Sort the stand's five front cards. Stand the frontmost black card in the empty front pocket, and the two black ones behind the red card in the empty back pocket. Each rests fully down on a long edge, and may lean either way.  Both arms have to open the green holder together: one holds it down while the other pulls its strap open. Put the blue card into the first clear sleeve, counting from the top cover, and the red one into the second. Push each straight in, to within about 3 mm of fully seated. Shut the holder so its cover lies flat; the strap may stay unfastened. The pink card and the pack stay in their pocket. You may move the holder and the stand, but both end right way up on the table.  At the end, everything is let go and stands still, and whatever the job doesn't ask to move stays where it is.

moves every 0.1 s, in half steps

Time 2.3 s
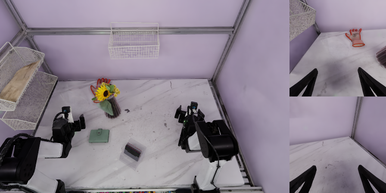C551 R562696386523519595597505475095 L397699376485538591599506514096

R483494489494492499490 L524498480498502492488
R469490480485486497490 L547496463494504483488
R457482470481478496494 L568494446493506475494
R462482477485482497500 L546490459496502480500
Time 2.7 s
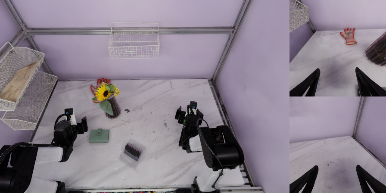C551 R559693384519522596598503480086 L405698371492540591600500509084

R458496474481480496489 L542500456493498479488
R454510469472478496489 L546510449489498478488
R447502462470474494494 L561506440488500474494
R459498472479480496500 L542500456491498479500
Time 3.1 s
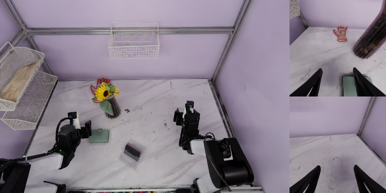C551 R553691380509531595599501490075 L415697364500543590599489504073

R459500472478480494489 L535504456491496477488
R455502473474478495490 L540512448487496476488
R447486471476474495495 L558508438486498474494
R457474483485480497500 L539504455489496480500
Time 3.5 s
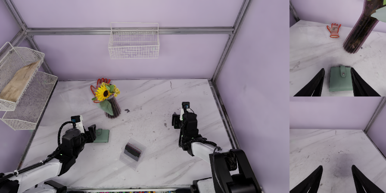C551 R546692375501542591600498500065 L425696357509546588598478501061

R459478480483480496489 L533508454489494480488
R458486474478478494489 L535510452487494478488
R448480468476474495494 L553504441489498476494
R458476476485480497500 L533504456492494481500
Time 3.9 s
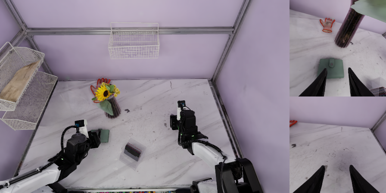C551 R540690372492550586599497510055 L434696349518548586595467499050

R460478474483480498489 L530506457490492482488
R457482470481478496489 L535504456489492480488
R450474468479474496494 L550498446491496475494
R460472476487480497500 L533494464494492481500
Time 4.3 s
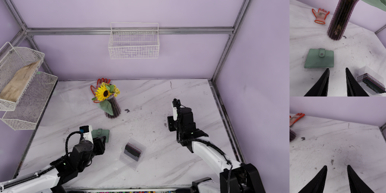C551 R534689368485559579598497520044 L443698341525551582591459498038

R462474474485480497489 L532490467495490478488
R458478468481478496490 L539486465495490477488
R450470466479474496495 L556480457496494472494
R460470474487480497500 L539478473497492476500
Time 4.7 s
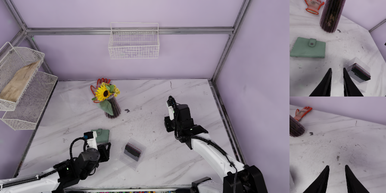C551 R528686364478566572595498530034 L452698333533552579587450497027

R463482469485480497494 L538478475497490476488
R461492463481478496494 L543478470496490474488
R451486462479476496500 L561476458496494470494
R460484474485480497500 L542476475497492476500
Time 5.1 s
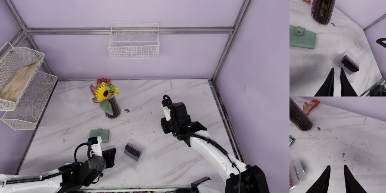C551 R522685360473572564592500540029 L460698326540552575581441498015

R461496472481480498500 L542476477496490474492
R460506466477478497500 L549476473496490472492
R451506462477474497500 L563476462495494468500
R437504454472468496500 L559482469497494468495
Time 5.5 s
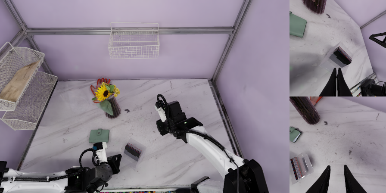C551 R516687355468579552587503549029 L468699319546552572575434500002

R431506447469464497500 L548490477500492469495
R427508444464462495500 L531496493501490477500
R427512438462460494500 L517498502502490483500
R426512434462460494500 L506490509505490487500
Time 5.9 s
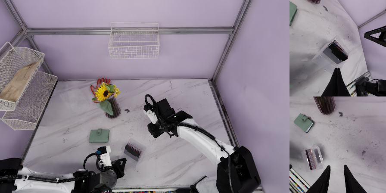C551 R504689348462587532577510563029 L474700316549550572570429502000

R428514432462460494500 L502488508506492489500
R429512429460460494500 L497490507505492493500
R434510432460460496500 L493494506503494497500
R454504447471470496500 L493496506504494499500
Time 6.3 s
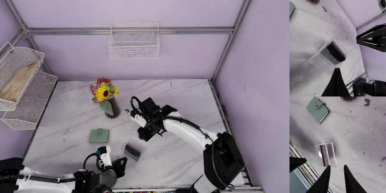C551 R492692340461592509565520574029 L474699316550547573567426502000

R462506449473472498500 L493498504504494499500
R467504452473474498500 L493498504
R464506457473474498500 L495500503
R474502465479480498500 L497502503
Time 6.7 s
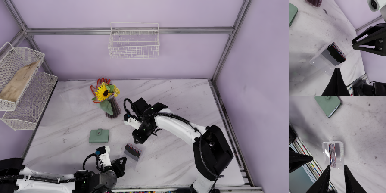C551 R487694336462593494557528578029 L474699317548546574567426502000

R485506468485486499500
R490508473490490500500
R489512480492492500500
R489516480492494500500
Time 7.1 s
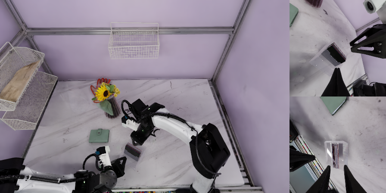C551 R486695334463592490554530579029 L473699317548546575567426503000

R492518481494494499500
R494520483494496499500
R497522484494496499500
R497522486494496499500
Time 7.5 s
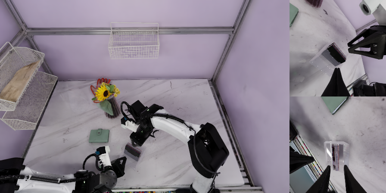C551 R485697333463592490553530579029 L473699317548546575567426503000

R499518484494496499500
R499512484494496499500
R499508484494496499500
R499506486494496499500
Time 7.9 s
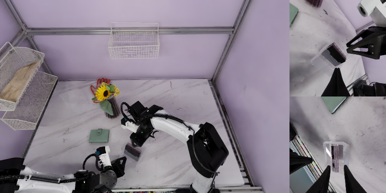C551 R485698334463592490553530579029 L473699317548546575567426503000

R499506484494496499500
R499506484494496499500
R499506486494496499500
R501506487494498499500
R504504491
